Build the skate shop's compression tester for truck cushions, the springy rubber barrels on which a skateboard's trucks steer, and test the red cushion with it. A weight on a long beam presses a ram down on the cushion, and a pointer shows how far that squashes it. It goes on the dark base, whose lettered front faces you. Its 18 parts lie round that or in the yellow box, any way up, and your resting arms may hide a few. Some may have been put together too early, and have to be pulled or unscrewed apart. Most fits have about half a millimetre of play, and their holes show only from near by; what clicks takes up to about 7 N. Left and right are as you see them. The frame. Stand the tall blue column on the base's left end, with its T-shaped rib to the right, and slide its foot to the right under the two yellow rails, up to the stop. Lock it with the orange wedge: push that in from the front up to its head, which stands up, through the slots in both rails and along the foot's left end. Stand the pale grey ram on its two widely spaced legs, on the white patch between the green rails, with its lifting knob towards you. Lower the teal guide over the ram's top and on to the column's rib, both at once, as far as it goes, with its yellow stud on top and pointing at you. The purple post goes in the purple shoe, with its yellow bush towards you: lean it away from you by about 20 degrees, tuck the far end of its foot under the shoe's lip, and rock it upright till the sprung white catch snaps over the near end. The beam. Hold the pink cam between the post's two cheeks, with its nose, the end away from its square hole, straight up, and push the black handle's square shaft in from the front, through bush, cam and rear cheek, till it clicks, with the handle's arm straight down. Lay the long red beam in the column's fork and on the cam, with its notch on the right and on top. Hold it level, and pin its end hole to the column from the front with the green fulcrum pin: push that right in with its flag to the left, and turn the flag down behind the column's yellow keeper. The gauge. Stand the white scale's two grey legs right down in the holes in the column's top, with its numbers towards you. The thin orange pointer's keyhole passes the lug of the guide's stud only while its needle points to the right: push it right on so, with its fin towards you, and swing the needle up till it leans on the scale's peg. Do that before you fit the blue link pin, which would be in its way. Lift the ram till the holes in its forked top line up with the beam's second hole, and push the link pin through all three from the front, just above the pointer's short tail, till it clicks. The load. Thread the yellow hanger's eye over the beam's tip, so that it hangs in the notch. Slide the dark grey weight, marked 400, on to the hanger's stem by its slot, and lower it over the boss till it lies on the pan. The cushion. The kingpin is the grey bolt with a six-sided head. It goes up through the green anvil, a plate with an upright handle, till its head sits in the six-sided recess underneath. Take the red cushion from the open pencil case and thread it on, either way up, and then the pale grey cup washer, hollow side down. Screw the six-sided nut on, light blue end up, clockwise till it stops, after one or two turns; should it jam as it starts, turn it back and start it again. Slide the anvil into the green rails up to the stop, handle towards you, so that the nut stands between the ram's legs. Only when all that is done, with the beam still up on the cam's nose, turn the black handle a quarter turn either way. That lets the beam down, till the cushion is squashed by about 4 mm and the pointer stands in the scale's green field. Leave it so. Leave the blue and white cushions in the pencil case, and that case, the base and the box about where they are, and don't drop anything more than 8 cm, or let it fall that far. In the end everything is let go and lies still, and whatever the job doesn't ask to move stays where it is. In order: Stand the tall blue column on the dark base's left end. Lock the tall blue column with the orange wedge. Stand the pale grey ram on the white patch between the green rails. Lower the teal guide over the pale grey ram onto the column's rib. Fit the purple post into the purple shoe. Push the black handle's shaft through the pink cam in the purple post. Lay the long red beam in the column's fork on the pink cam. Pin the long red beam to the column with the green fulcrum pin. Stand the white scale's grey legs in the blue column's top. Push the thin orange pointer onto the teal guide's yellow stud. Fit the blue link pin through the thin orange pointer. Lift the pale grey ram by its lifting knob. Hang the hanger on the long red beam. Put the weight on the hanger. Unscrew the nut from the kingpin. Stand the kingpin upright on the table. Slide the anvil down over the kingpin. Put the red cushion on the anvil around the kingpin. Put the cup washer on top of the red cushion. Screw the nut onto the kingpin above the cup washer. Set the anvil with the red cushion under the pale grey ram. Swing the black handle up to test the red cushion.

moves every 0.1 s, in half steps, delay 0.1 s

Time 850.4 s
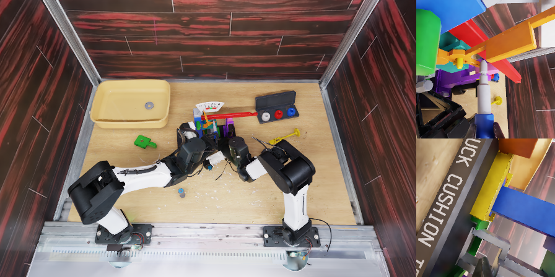C562 R503736378447536577459410514000 L505707363553533578550413503015

R494430511515498508500
R494432511517498509500
R494436511517498509500
R494436514517498509500
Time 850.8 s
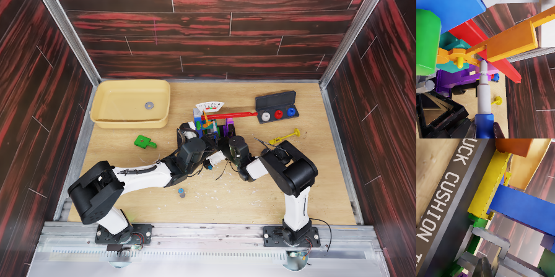C562 R503735377447537577459410515000 L505707363553533578550413503015

R494436514517500509500
R492436512517500509500
R492440512517498509500
R491442514517498509500
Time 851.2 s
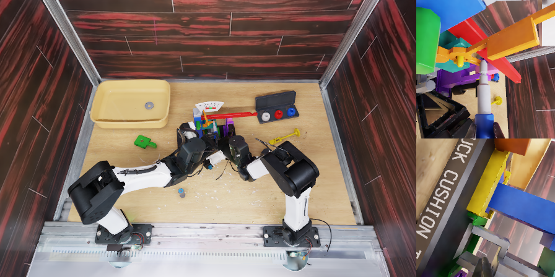C562 R503735377448538577458411516000 L505707363553533578550413503015

R491444514518498511500
R487446512518498511500
R488446514518498511500
R500500500500500500500
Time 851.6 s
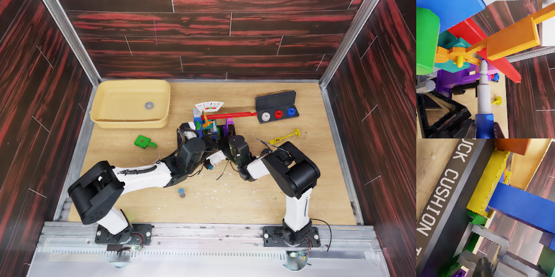C562 R503735377448538576457411516000 L505707363553533578550413503015

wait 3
R497500503503500503500
R494500505507500505500
R491502508508500506500
R491502511512500508500
R489502515515500511500
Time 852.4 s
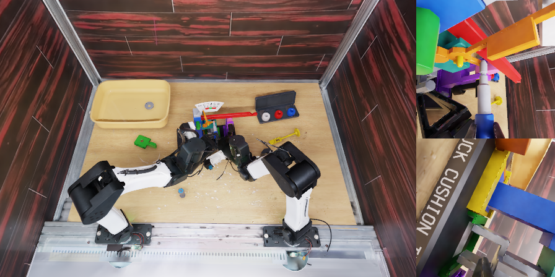C562 R503734377448537577458410515000 L505707363553533578550413503015

R491512514514500509500
R496540504
R496544498
R497542497492500497500
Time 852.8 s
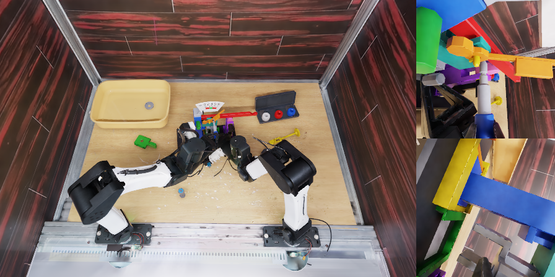C562 R502730380446526580464407506000 L505707363553533578550413503015

R497542497492500497500
R497542497492500497500
R497542497492500497500
R499542496490500495500
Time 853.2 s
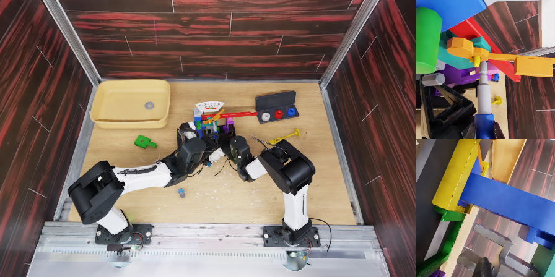C562 R502730380446525581464407505000 L505707363553533578550413503015

R499538493490500495500
R502536490489500494500
R505534490489500494500
R505534490489500494500
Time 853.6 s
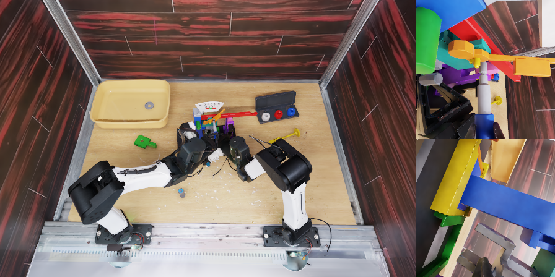C562 R501730381446524581465406504000 L505707363553533578550413503015

R506532492489500494500
R506532492490500493500
R506530492490500493500
R506530492490500493500
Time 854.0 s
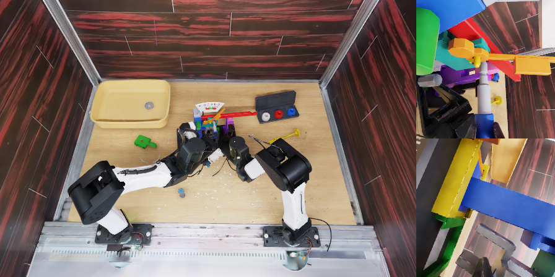C562 R501731381446524580465406505000 L505707363553533578550413503015

R507526493492500494500
R509520495493500495500
R507514496
R507512496
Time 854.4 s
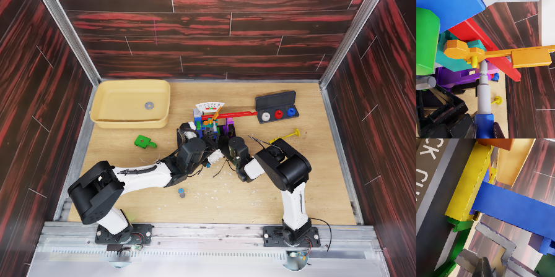C562 R501733380446527580464407507000 L505707363553533578550413503015

R504508496
R504506496
R503504497
hold
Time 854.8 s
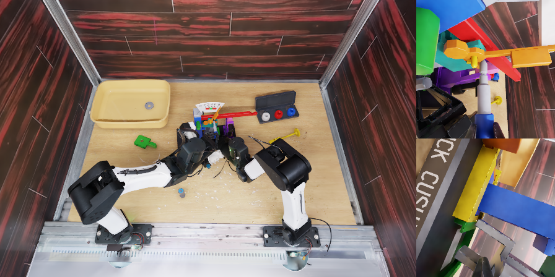C562 R501734380446529579463408508000 L505707363553533578550413503015

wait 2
R499502499
R499506499
R499508499
R500510500
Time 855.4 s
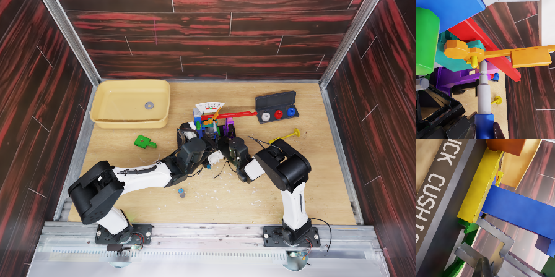C562 R501735379446530579462408509000 L505707363553533578550413503015

R501508501
R503508500
R503506500
hold
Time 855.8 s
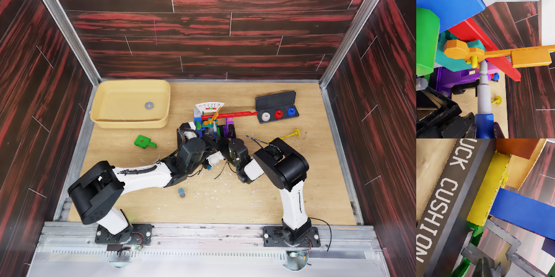C562 R501737379446530579462408509000 L505707363553533578550413503015

hold
hold
hold
hold
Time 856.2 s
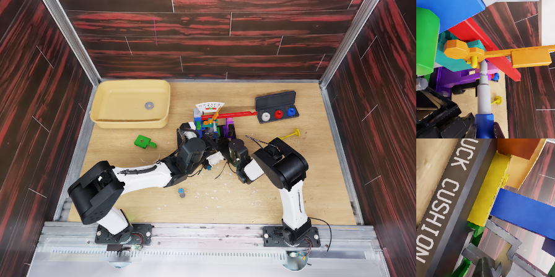C562 R501737379446529579463408509000 L505707363553533578550413503015

hold
hold
hold
R499500501501504507500
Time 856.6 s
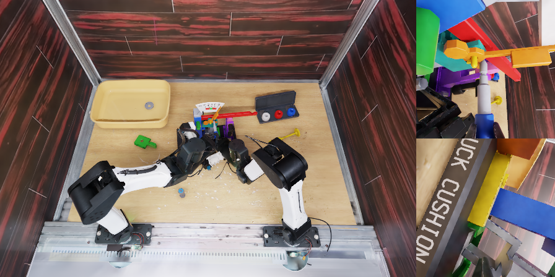C562 R501737379446529579463408508000 L505707363553533578550413503015

R497500500499506514500
R497500500498508521500
R497494500496510525500
R494488503496512528500
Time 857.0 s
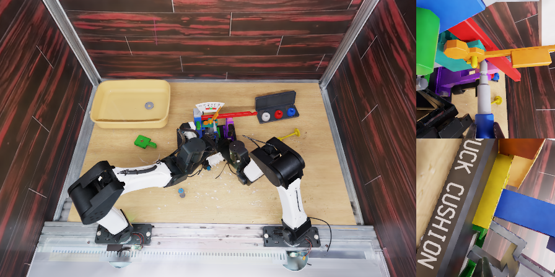C562 R501738379445527579468406510000 L505707363553533578550413503015

R494486503497512530500
R496488501497512530500
R497490503497514530500
R493488501499510523500
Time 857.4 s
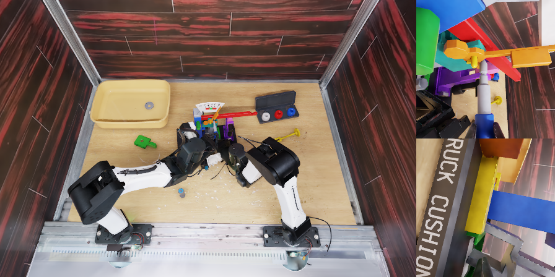C562 R500738379446522581480403513000 L505707363553533578550413503015

R489486502499508517500
R493484504501506510500
R495486507501506507500
R498488507501506504500
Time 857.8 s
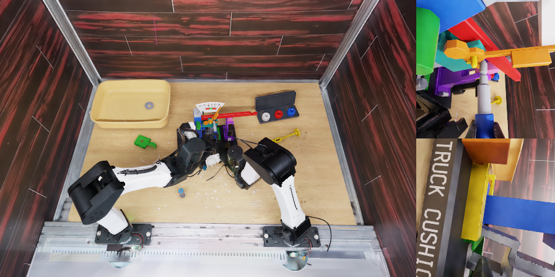C562 R499738378446519582486402514000 L505707363553533578550413503015

R498488507501504504500
R497488506501504504500
R495488507501504504500
R495488507
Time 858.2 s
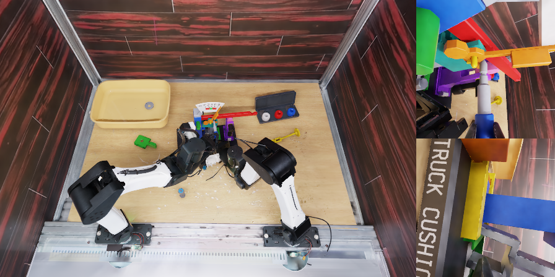C562 R500738378447519583487402514000 L505707363553533578550413503015

R497490506
R500494503
R501496501
hold
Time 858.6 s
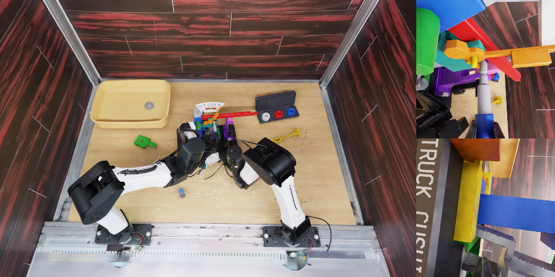C562 R499737379448518583488402514000 L505707363553533578550413503015

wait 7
R499496501
R497494500
R497492500
R497490500
R499490499
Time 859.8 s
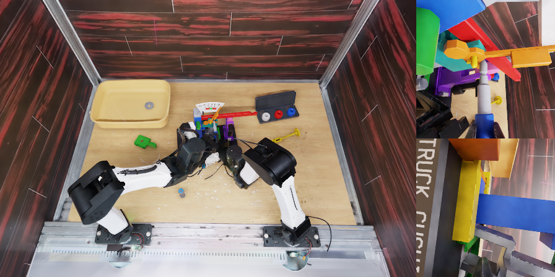C562 R499737379448518583488402514000 L505707363553533578550413503015

R499492499
R499494499
R501494499
R501494499
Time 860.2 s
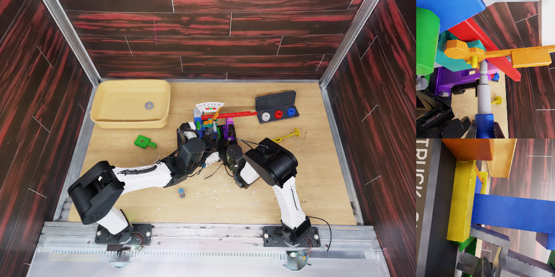C562 R499736379448518583488402514000 L505707363553533578550413503015

R504492499
R504492499
R507490499
R504492499
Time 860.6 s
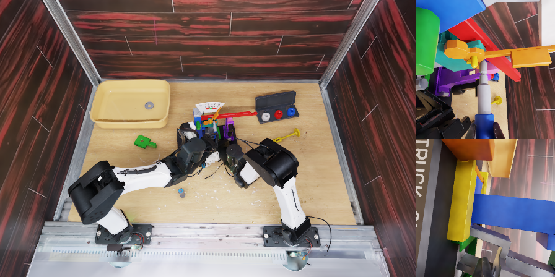C562 R499736379448519583488402515000 L505707363553533578550413503015

R503492497
R502492496
R503492497
R503492497
R501492499
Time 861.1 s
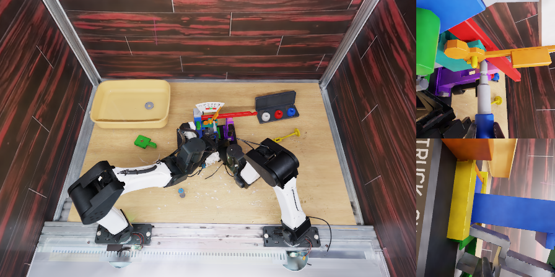C562 R499736379448519583488402515000 L505707363553533578550413503015

R500494500
R500494500
R500494500
R501494501
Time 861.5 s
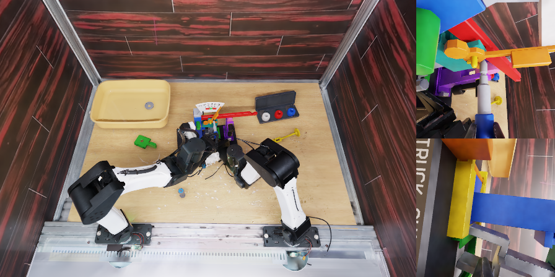C562 R499735378448519583488402515000 L505707363553533578550413503015

R500494503
R500496503
R499496501
R499496501
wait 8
R500496503
R500496506
R500494506
R501494507
R501492507
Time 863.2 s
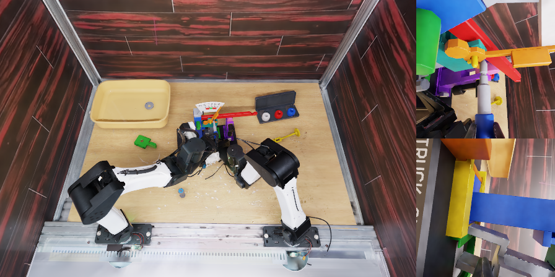C562 R500735378448519583488402515000 L505707363553533578550413503015

R501490507
R504490507
R505492506
R507490507
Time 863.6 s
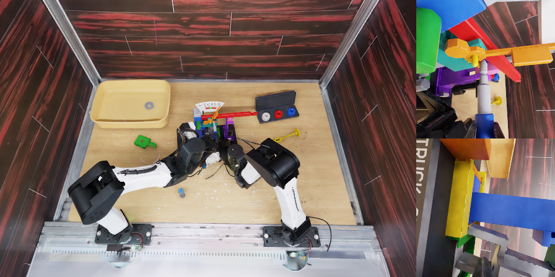C562 R500735378447519583488402514000 L505707363553533578550413503015

R510490507
R508490506
R508490506
R507492505
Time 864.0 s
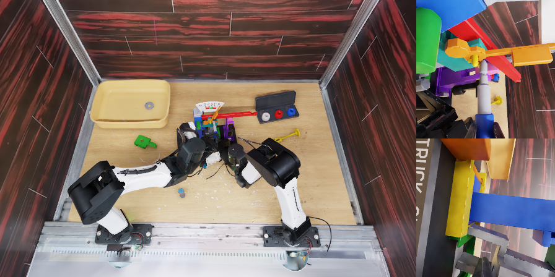C562 R500735378446519582488402515000 L505707363553533578550413503015

R507490505
R507490505
R507492505
R505492506
R505492506
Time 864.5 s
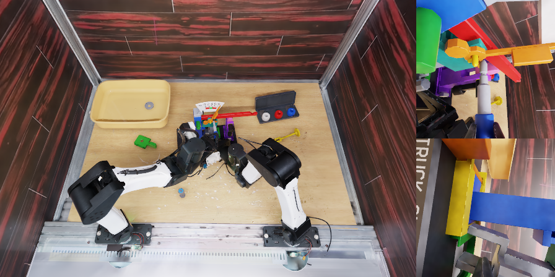C562 R500735378446520582487402515000 L505707363553533578550413503015

R504492504
R504492504
R500500500500500500500
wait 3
R500506500
R501512499500502500500
R501512499497506506500
R501514499494508511500
R499514499489510518500
R494514497486512523500
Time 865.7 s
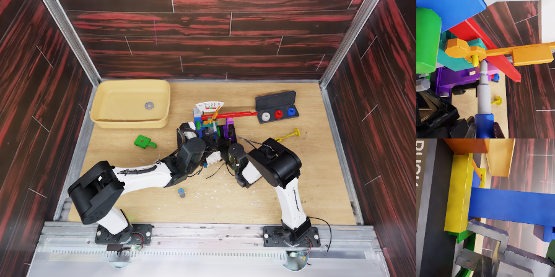C562 R501735379448520583489402516000 L505707363553533578550413503015

R492514497483514526500
R492514497482514528500
R492514500480514529500
R492514500480512529500
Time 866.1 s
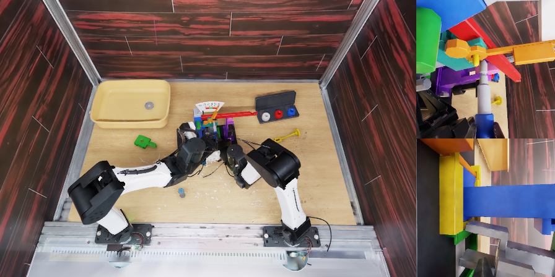C562 R501735379451520585501403523000 L505707363553533578550413503015

R489514500480512529500
R483514496479510527500
R480514496484506521500
R480514496488502514500
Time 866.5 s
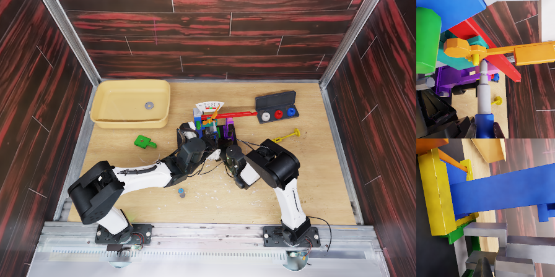C562 R502735379456520587515405529000 L505707363553533578550413503015

R480514496491498508500
R479512495493496504500
R479512495494496503500
R479514495494496503500
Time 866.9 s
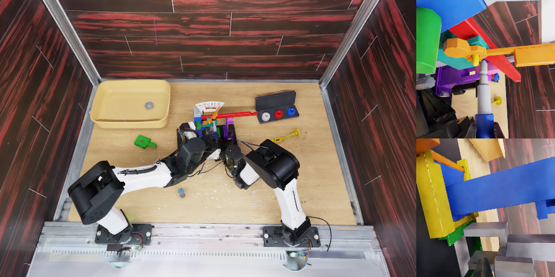C562 R502735379457520588519407531000 L505707363553533578550413503015

R483512494496496501500
R492518494496496498500
R497520494494498497500
R502524496493498495500
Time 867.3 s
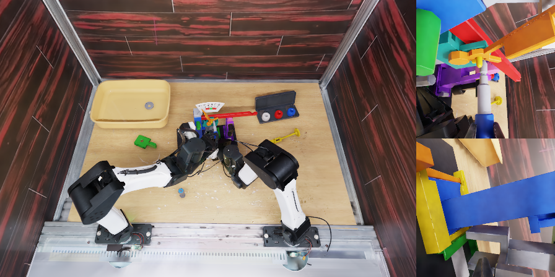C562 R499734379455518587521407530000 L505707363553533578550413503015

R503524494493498495500
R503524494495498494500
R503524494495498494500
R504522496495500494500
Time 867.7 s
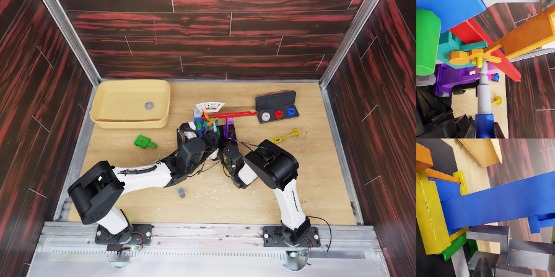C562 R499734379455518587522407531000 L505707363553533578550413503015

R504518496496500496500
R504514496
R503514497
R503512497
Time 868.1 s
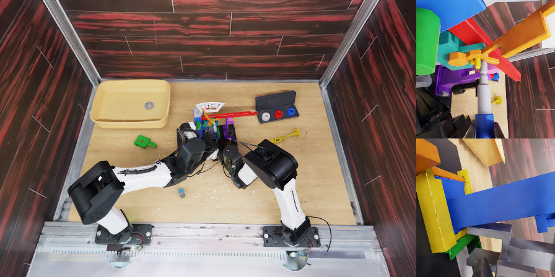C562 R499735379455520587521407532000 L505707363553533578550413503015

R503510497
R503508497
R503506497
R503506497
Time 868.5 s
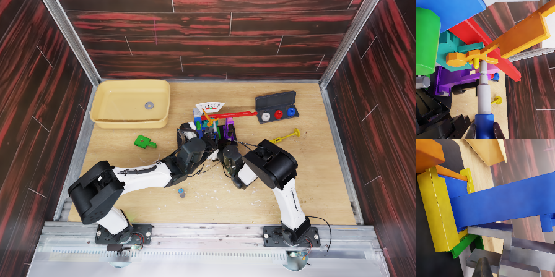C562 R499736379455520587520408532000 L505707363553533578550413503015

R501504499
hold
hold
R500498500
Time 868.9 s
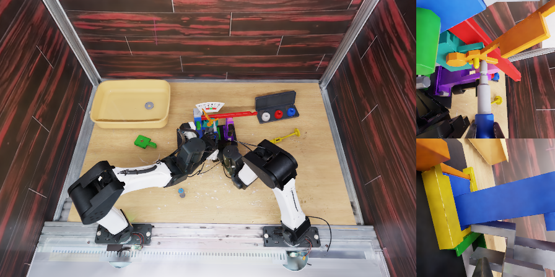C562 R500736379455521587520408533000 L505707363553533578550413503015

R499496499
R499494499
R500492500
R499488499
R497486500
R497482500
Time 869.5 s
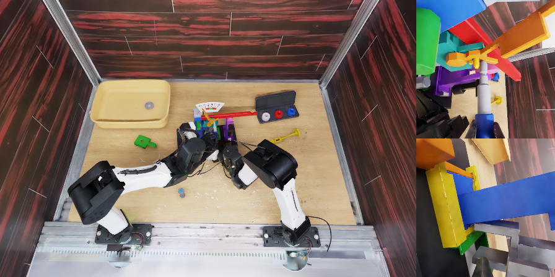C562 R500737379455523587519408534000 L505707363553533578550413503015

R497478500
R496476501
R496474501
R496472501506498503500
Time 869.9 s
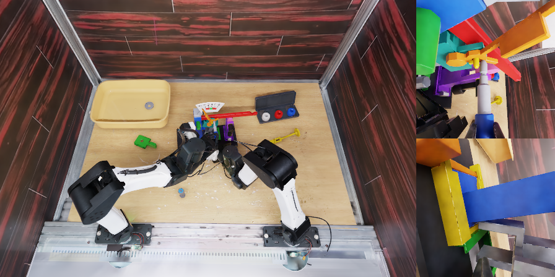C562 R500738379455524586518408535000 L505707363553533578550413503015

R496472501506498503500
R496472501506498503500
R497472503504500504500
R497480503
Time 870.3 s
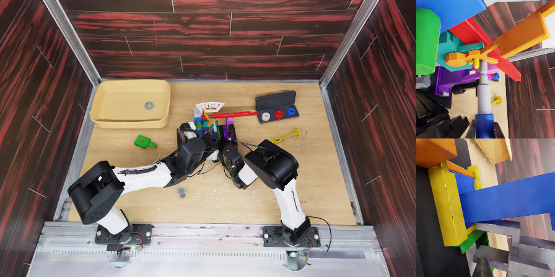C562 R500737379455523586518408534000 L505707363553533578550413503015

R499490501
hold
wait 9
L500498497
L500496492
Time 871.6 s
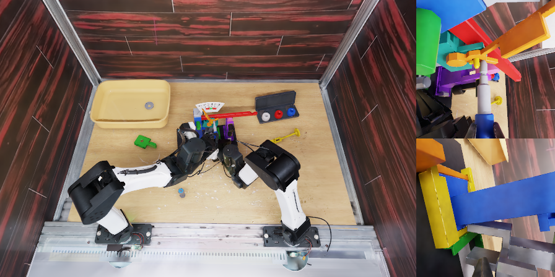C562 R500735379455522587519408533000 L505707363553533578550413503015

L499492490
L499488490
L496484493
L496480493
R497500503506498495500 L496480493
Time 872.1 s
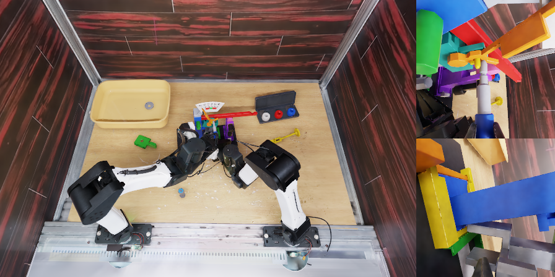C562 R500735379455522587519408533000 L505707363553534578550414503015

R493502504509498489500 L499480493
R491504505512498484500 L500482494
R488506508512498481500 L500482494
R487508509511498482500 L500482494
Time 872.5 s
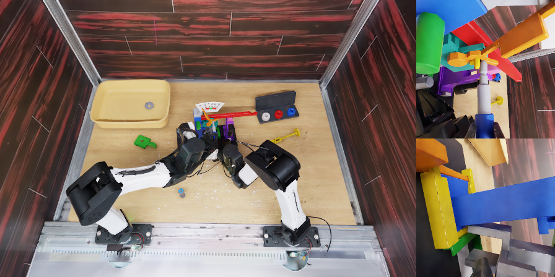C562 R499735379455522586515406532000 L504707363552534578551414504015

R490510512511500485500 L502484496
R492512515507502490500 L504490496
R495512518506502492500 L507494496
R496512517504502496500 L506494497
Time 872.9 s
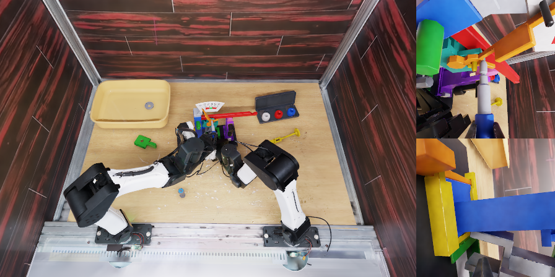C562 R498735379455522586509405529000 L503706362552534579551414504015

R498512518504502496500 L506494500
R498514515 L506494500
R500514511 L506494500
R500512508 L504494502
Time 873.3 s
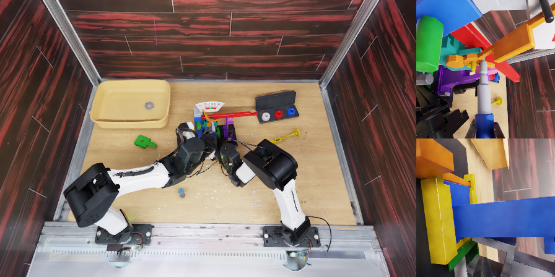C562 R497735380454521586509404528000 L504705362552534578551414504015

R500512508 L503496500
R500512508
R501512507
R503512506
